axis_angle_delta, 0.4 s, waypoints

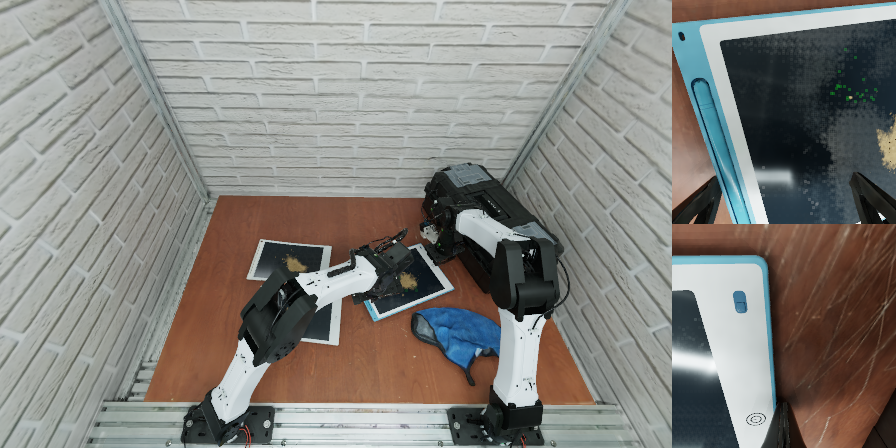R 435 -274 15, 4 -9 -100, 38 -92 9, 0. L 323 -53 37, 29 -10 -95, 21 -96 17, 92. Camera -53 65 800, 64 0 -77, 1 -100 1

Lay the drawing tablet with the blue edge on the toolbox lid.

right position: -0.2 0.4 -0.3; rotation: 0.77 0.52 0.37 1.5
left position: 0.8 -1.6 3.5; rotation: -0.44 -0.88 0.17 16.9; gripper: 9.2
